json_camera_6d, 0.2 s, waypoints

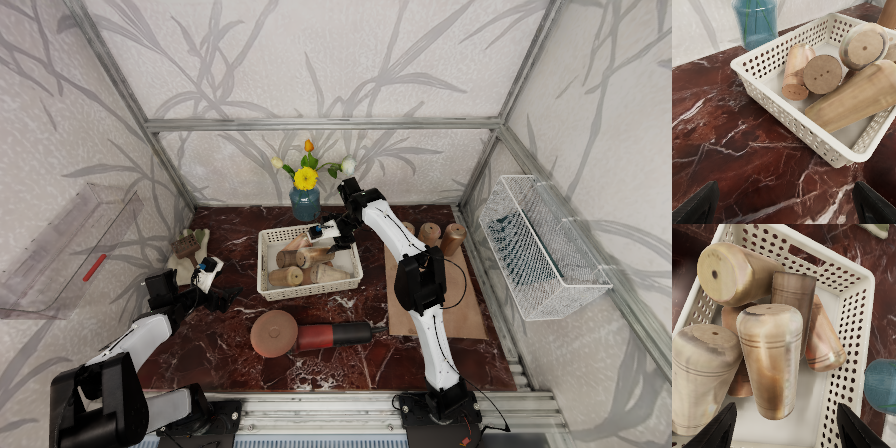R -33 55 892, -60 49 63, -37 -87 33, 73. L -325 174 840, 53 -23 81, 80 45 -40, 95. Camera 878, -1 -65 -76
{"right": {"position": [-0.033, 0.055, 0.892], "rotation": [-0.705, 0.038, -0.708, -0.374, -0.868, 0.326], "gripper": 0.073}, "left": {"position": [-0.325, 0.174, 0.840], "rotation": [0.270, -0.863, -0.426, 0.802, 0.447, -0.397], "gripper": 0.095}}

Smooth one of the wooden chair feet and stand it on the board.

{"right": {"position": [-0.037, 0.078, 0.909], "rotation": [-0.719, 0.064, -0.692, -0.428, -0.826, 0.368], "gripper": 0.072}, "left": {"position": [-0.325, 0.174, 0.840], "rotation": [0.270, -0.864, -0.426, 0.802, 0.446, -0.397], "gripper": 0.095}}
